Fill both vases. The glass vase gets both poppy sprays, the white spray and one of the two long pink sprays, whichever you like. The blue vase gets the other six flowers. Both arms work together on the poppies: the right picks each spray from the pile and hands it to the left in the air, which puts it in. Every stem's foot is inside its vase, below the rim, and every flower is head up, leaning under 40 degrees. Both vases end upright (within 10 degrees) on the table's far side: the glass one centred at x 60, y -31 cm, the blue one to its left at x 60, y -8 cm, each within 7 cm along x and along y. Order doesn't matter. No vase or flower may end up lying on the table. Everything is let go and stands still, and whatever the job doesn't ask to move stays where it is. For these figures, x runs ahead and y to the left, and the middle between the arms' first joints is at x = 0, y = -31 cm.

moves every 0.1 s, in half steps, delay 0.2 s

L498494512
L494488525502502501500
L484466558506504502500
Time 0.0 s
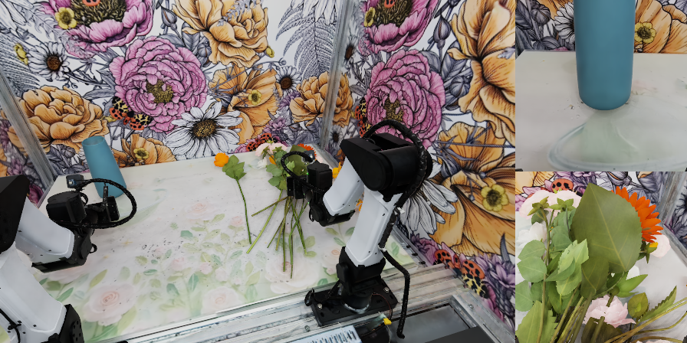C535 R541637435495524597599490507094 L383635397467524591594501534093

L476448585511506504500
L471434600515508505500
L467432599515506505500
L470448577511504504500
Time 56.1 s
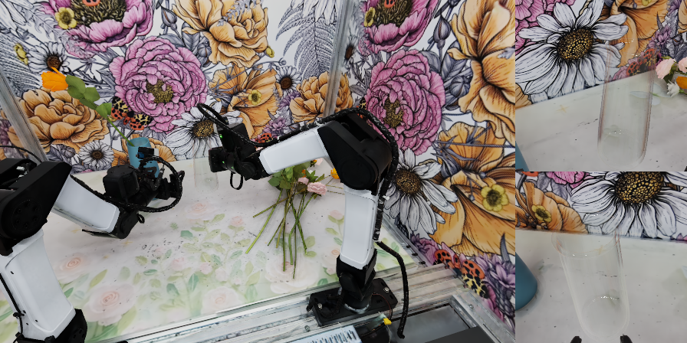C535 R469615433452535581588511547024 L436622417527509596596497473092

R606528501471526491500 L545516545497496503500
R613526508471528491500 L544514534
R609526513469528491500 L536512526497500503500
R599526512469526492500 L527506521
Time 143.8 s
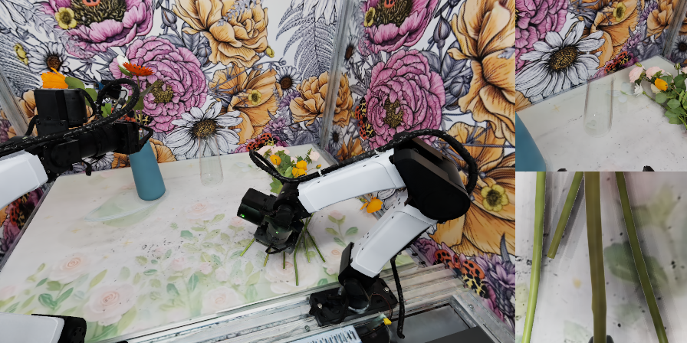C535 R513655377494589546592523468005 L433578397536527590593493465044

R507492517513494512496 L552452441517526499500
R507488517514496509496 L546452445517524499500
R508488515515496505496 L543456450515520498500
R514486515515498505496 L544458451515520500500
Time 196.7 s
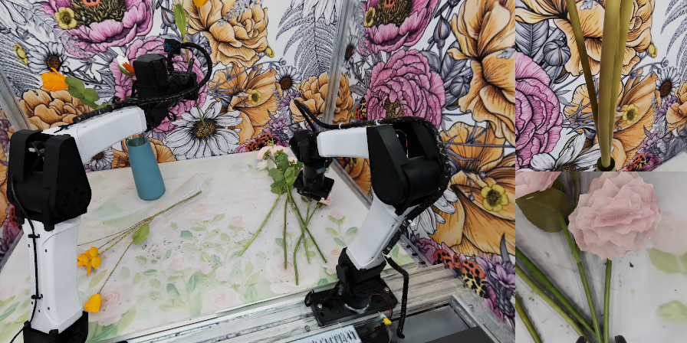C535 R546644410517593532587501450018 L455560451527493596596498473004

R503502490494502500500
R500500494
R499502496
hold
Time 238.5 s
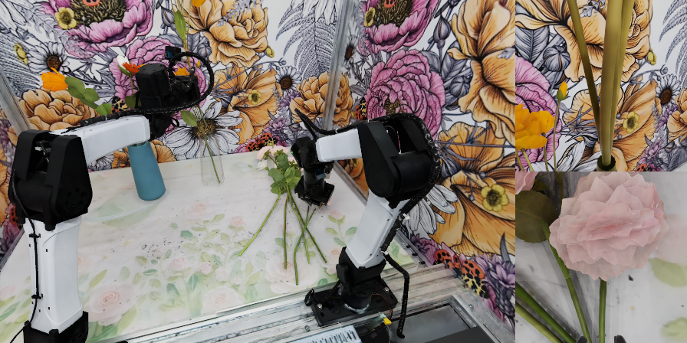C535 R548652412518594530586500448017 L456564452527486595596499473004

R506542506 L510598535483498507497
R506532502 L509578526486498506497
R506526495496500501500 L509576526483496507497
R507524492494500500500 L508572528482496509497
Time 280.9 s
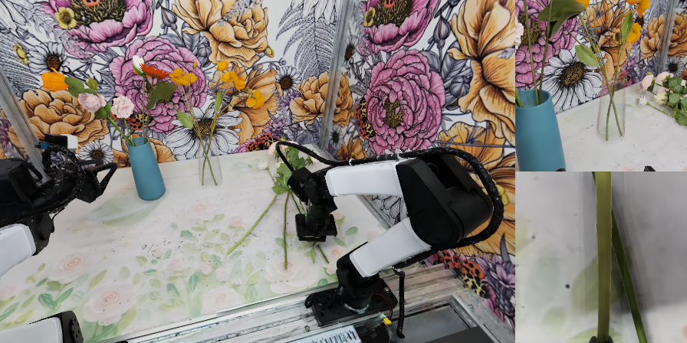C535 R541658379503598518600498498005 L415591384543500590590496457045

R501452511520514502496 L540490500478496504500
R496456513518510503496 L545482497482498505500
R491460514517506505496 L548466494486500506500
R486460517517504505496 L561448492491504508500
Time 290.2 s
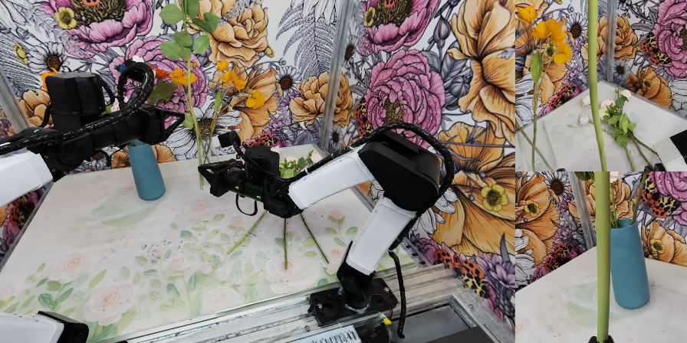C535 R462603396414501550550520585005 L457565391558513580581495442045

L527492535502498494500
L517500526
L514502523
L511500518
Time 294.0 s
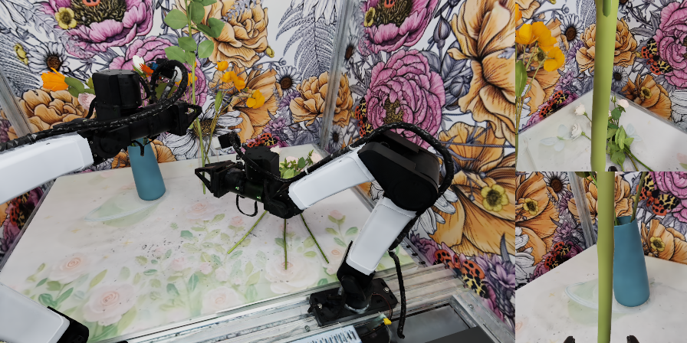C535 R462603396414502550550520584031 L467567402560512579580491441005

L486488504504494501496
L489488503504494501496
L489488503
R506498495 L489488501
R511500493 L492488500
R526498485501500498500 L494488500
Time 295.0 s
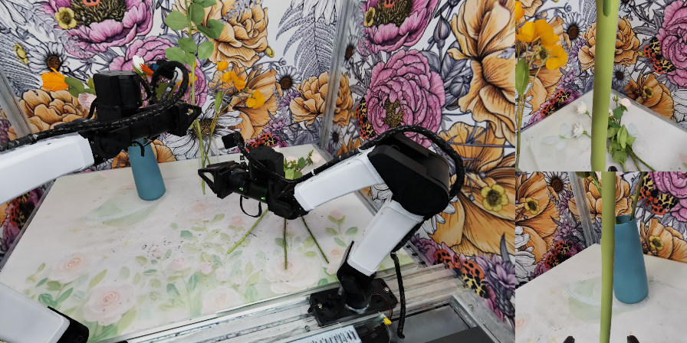C535 R465602394414502551550520584031 L466567403558513580581491442005

R576552469484504483500 L437454522517478499496
R558554482483504482500 L447454517517482499496
R551558497479506479500 L442446518520480498496
R546558506475508478500 L439444521521480498496
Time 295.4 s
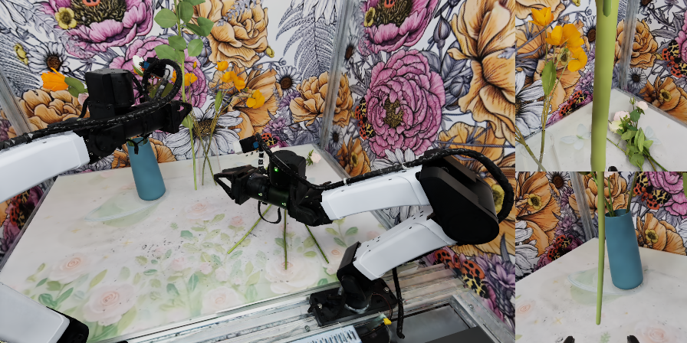C535 R477603388414505551551520584031 L459566407551511585586494450005

R552560508474510477500 L425440525523476499496
R539548502480506483500 L447448517520482498496
R538546505478508483500 L449450518520482498496
R539548510475510480500 L444454520520480498496
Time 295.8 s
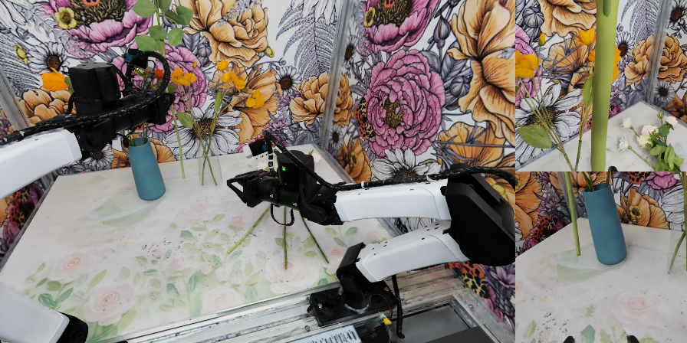C535 R484608389418517555557522579031 L448561411540505591592497460005

R547550519472512477500 L427450528521476498496
R534528513478508485500 L445460523517480499496
R532520512479508485500 L447462528517482499496
R534522511478508485500 L446468534515480500496
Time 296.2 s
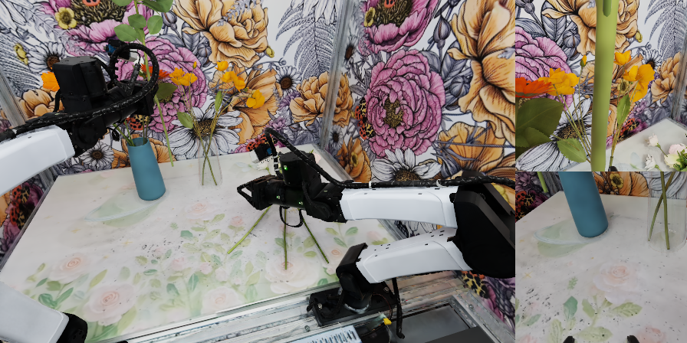C535 R490616392424532557564524573031 L438555414529497596596499471005

R543526517476512482500 L429472541515476500496
R532518512481510488500 L448484534511480499496
R532524510479508485500 L448484534511480499496
R534528513478510485500 L443478535513480500496
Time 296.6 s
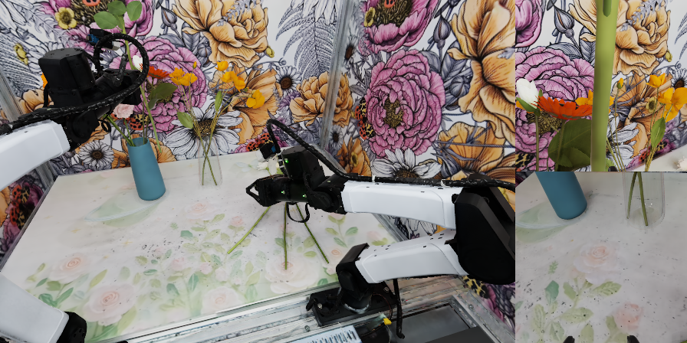C535 R496619395430543557570525566031 L428549418518490598598501482005

R542528521476512482500 L429472541515476500496
R551534526472516477500 L420472542515474500496
R558540528467518471500 L424476544513474500496
R566546531464518468500 L442484539509480499496
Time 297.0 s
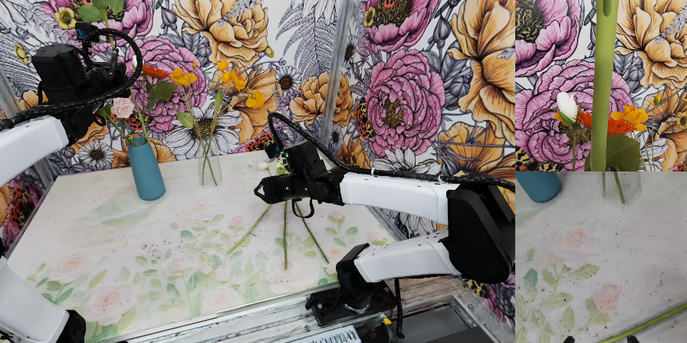C535 R502624398439555557577526558031 L417545422507484598600502494005

R571550528462518467500 L458494533506486500496
R572554524463518465500 L480502523502494501496
R571554522461518465500 L490506518
R573554522461518465500 L498508514
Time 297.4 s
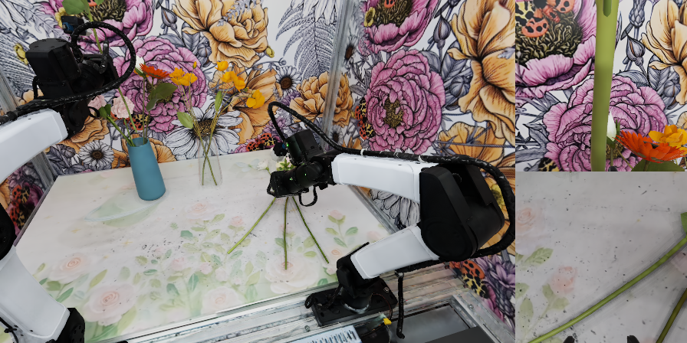C535 R513630406455572553587522543031 L408542427496479598600502504005

R576552525461520463500 L500510515
R559536514473514473500 L502512515
R553532510475512473500 L502512515
R552530508476512476500 L502512513
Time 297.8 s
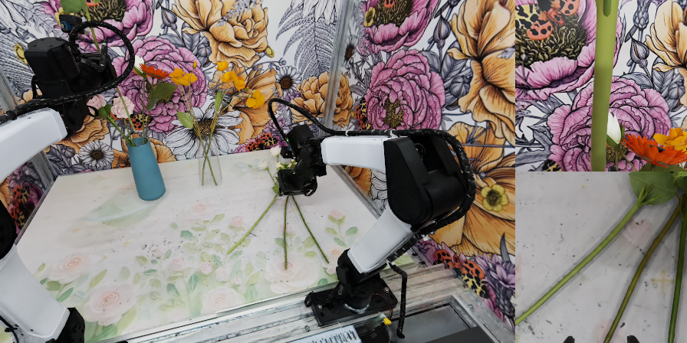C535 R523639411472587541594516530031 L407541427495478597600502505005

R552530516476514476500 L501508509
R542524507481510480500 L503502503
R535520502484508483500
R532516504486506485500 L503496499
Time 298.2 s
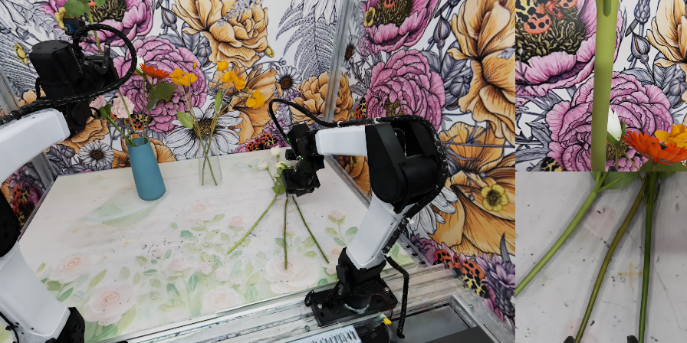C535 R529643414484593532597509523031 L407543429495480598600502505005

R531516508486508485500
R529516507486508485500
R527514502488506486500
R523510499491504489500
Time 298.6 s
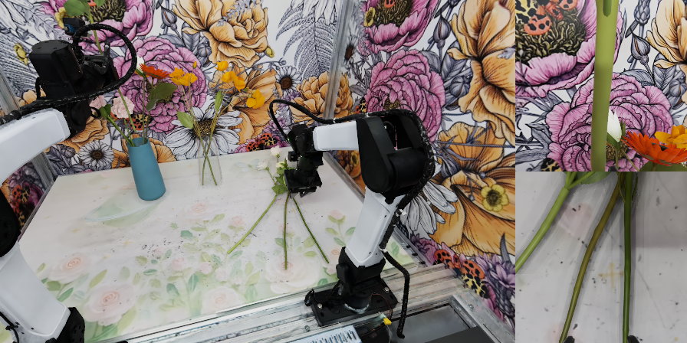C535 R532645416490596527598505519031 L407543429495479598600502505005

R523508501490506491500
R520508504492506491500
R519510508492506491500
R518510503492504493500
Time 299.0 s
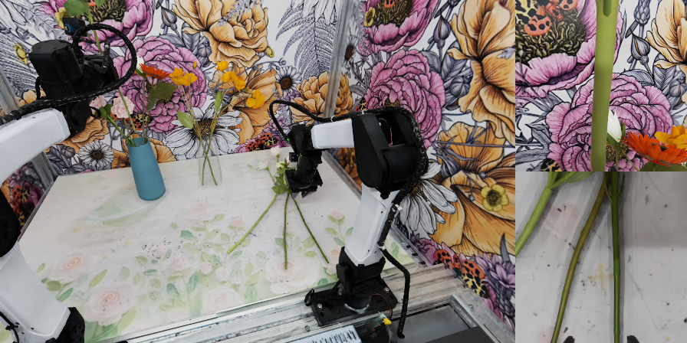C535 R534647417493597525598503517031 L407543429495479598600502505005

R515508498494504494500
R514504496494502494500
R511504493495502494500
R511504493495502494500
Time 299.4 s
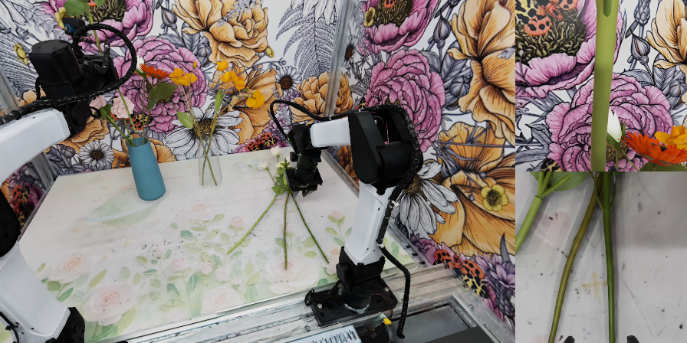C535 R535647419494597524599502516031 L407543429495479598600502505005

R511504493495502494500
R510504495495502496500
R508504496
R505502497
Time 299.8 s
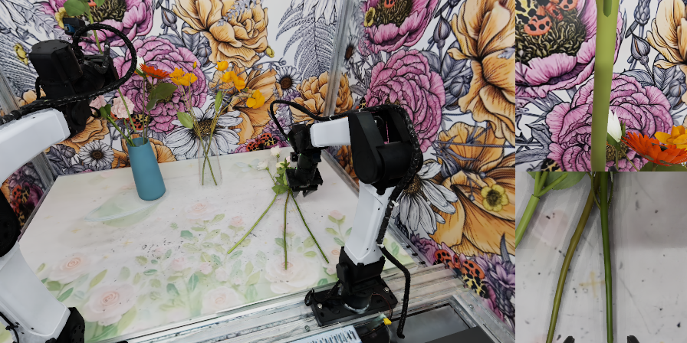C535 R535647419495597523599501516031 L407543429495479598600502505005

hold
hold
hold
hold
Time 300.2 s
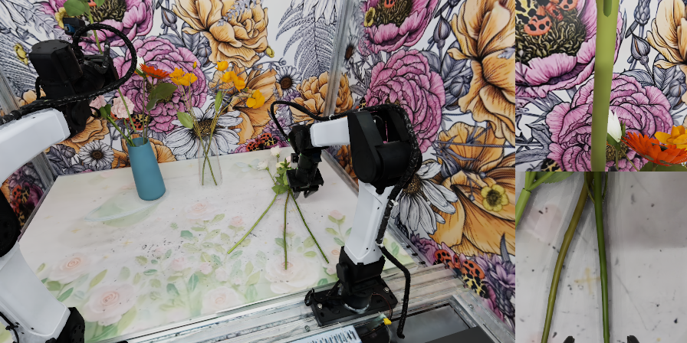C535 R536648418496598522599500515031 L407543429495479598600502505005

R498506508502500501500 L497502501503500499496
R498512514506498502500 L497502503
R496526520506498502500 L491506510
R497540522506498502500 L483516516504500499496
R497556516 L479532521
R500566508 L476548524503498499496
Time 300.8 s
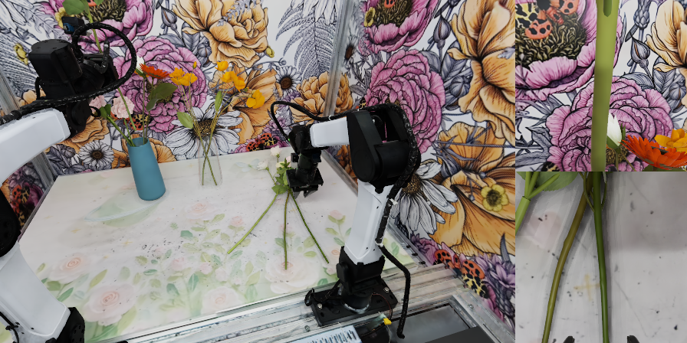C535 R536649420496597523599500515031 L407542429495477597600502505005

R498564506 L482570524
R498558506500498500500 L486586525499498497496
R498548506 L488596526494494498496
R499542502 L490598526492490498496
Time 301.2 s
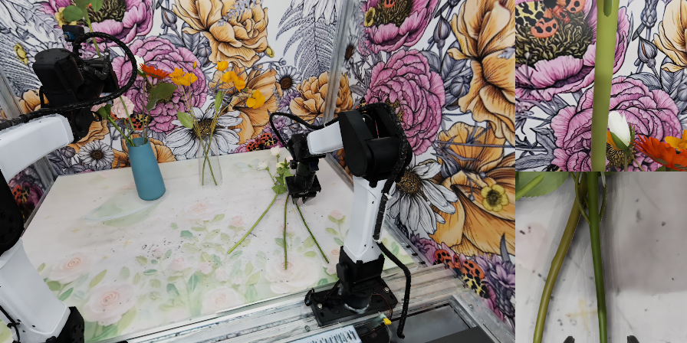C535 R536657422496597523599500515031 L404546431494475597600502507005

R501534496498498499500 L490598526490484497496
R502530492 L490600526488480498496
R502524492 L494578519490482499496
R503518490 L494582519487480500496
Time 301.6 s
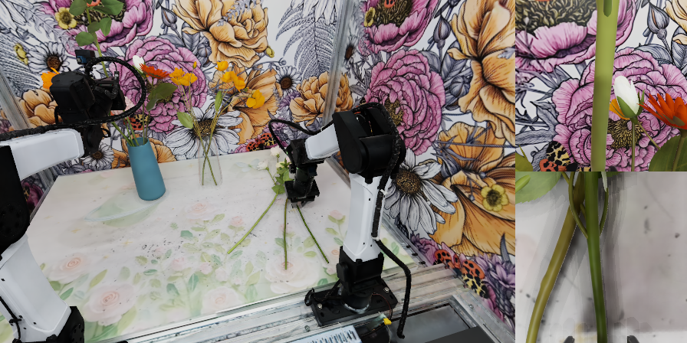C535 R536662423496597523599500515031 L403560435490479597599502511005

R504516489 L492586520485476500496
R502516488 L492580519485478500496
R502516486 L494598521482476499496
R502516488 L492608520477472499496
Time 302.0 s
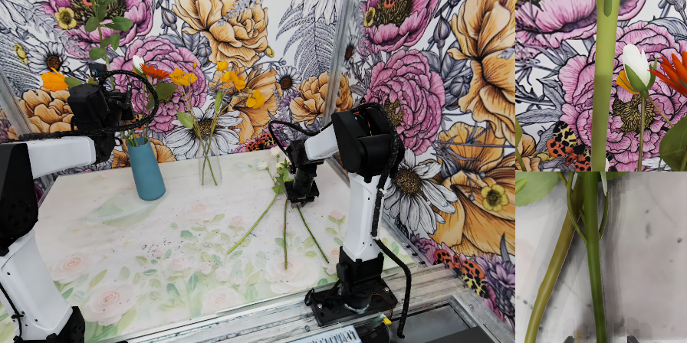C535 R536663423496597523599500515031 L403569438482483597598502519005

R502514488 L491594516482476499496
R499506496 L493602515479474500496
R499506497 L492600512477472499496
R499506496 L491584508481476500496
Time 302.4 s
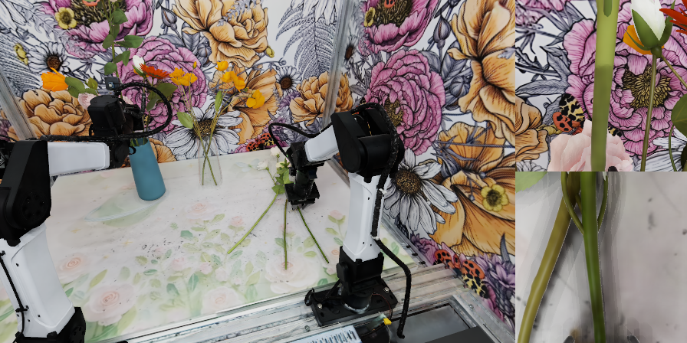C535 R536664422497597522599500516031 L403580442472491595596504529005

R499504496 L493584508481478500496
R499506496 L492576506481480500496
R499506496 L494572505481480500496
R501504496 L497558503485486500496
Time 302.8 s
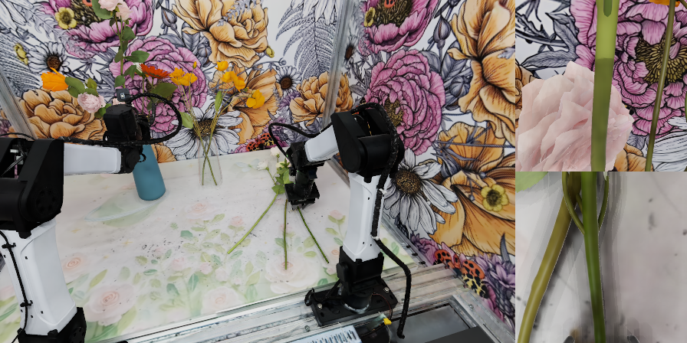C535 R536664422497597522599500516031 L403590444462497592592507538005

R501504496 L499550504485488500496
R499506496 L499542504488488498496
R501504498 L498542506488490498496
R501506496 L501544504488490498496
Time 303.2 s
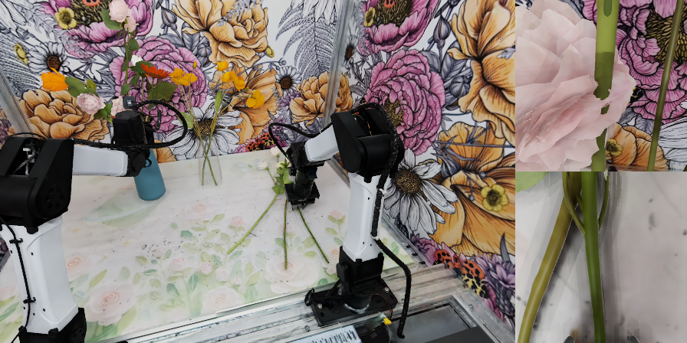C535 R536664422496597522599500516031 L403597444456502590590509544005

R499504496 L501544504488492498496
R499504496 L503542505490494499496
R501506496 L505540506490496499496
R501504496 L505536506492496498496
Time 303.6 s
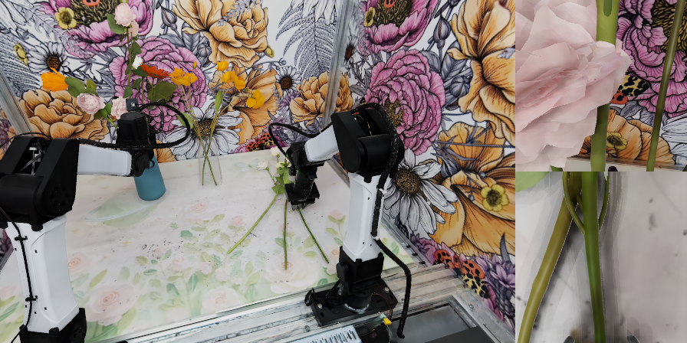C535 R536664422496597522599500516031 L403600445453505588588511546005

R501506496 L505530504494496498496
R501504498 L503524503494498498496
R499504496 L502520501
R499506496 L502520501
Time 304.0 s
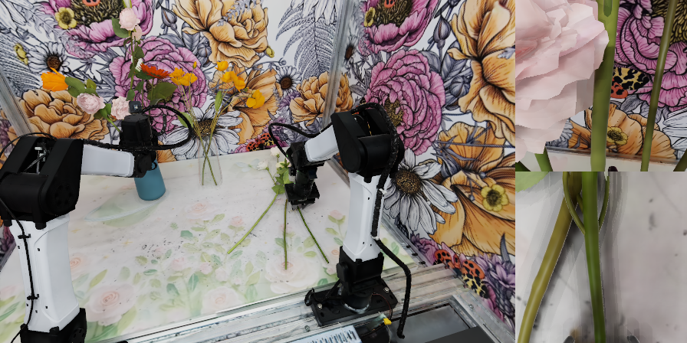C535 R536664422496597522599500516031 L403602445452506588587513547005

R501504496 L502520501
R501506496 L502518501
R499504496 L502516501
R499504497 L502510501
R499506496 L500504500
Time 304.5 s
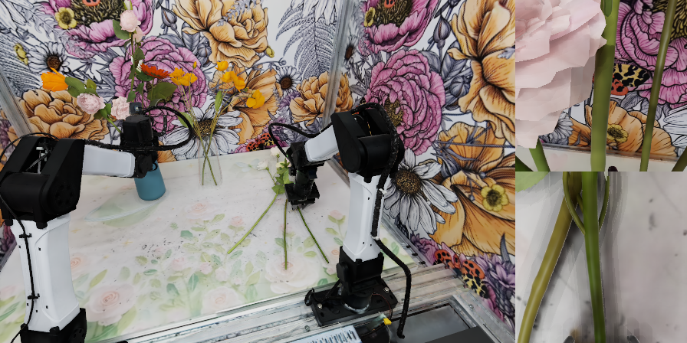C535 R536664422496597522599500516031 L403603445451507587587513547005

R501504496
R501504496
R499506496
R499504497
R499506496497502501469
R501504496497502501469
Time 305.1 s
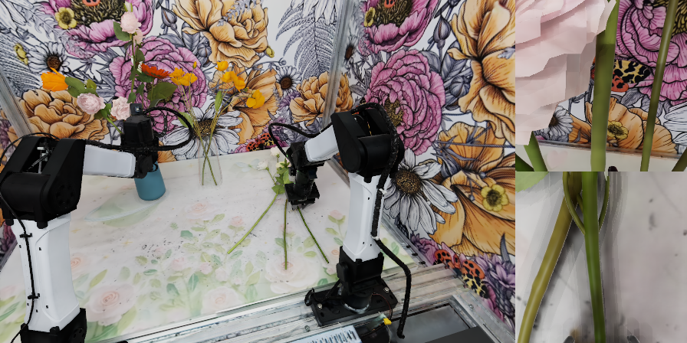C535 R536664422496597522599500516031 L403604445451508587587513548005

R502504494498502499487
R504504495
R504504495
R504504495
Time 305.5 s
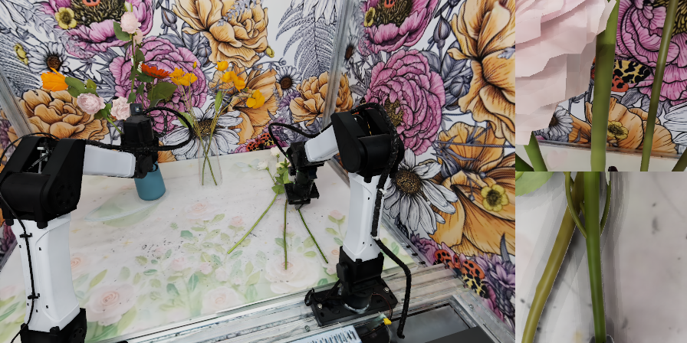C535 R535664423496597523599501516004 L403604445451508587587513548005

R504504495
R504506493
R504504495
R504504495
R504504493
R504504495
R504504493
R504504493
R504504493
R504504493
R504504495
R504504493
R504506493
R505500491 L500502500500500500523
R505494489 L500502500500500500523
R505478489 L500502500500500500517
R508464488501502498496
R516438490506508500496 L502500494
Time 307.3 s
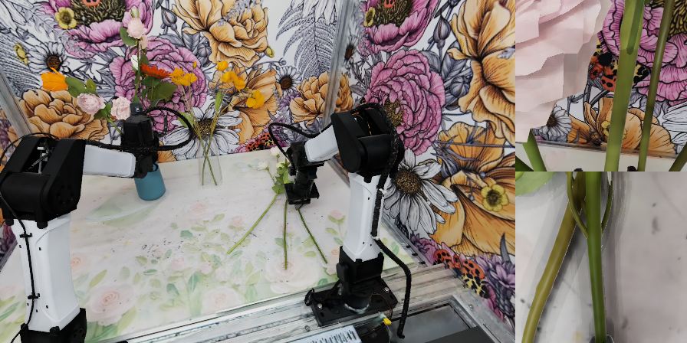C535 R535664423496597523599501516004 L404604446452508587587512547026

R523412493513512500496 L504498489500498500500
R534396500520518502496 L509494478
R541390504522522503496 L513488464500496500500
R537410503518520501497 L512484462
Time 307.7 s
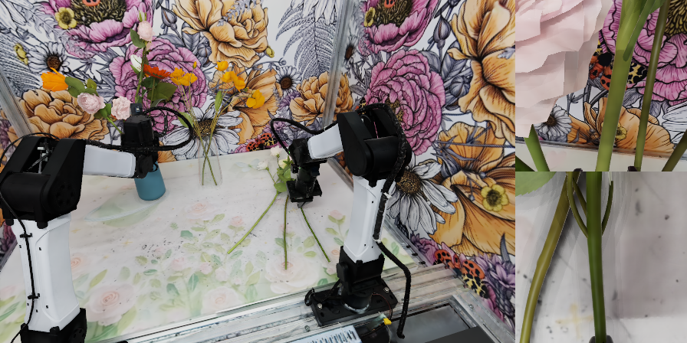C535 R537658421496597524599500514004 L404604445452508587587512547026

R533412502518520501496 L515476450
R529404503522518503496 L518464443
R525402506522516503497 L518458441
R518388510529514503497 L521450438509504499519
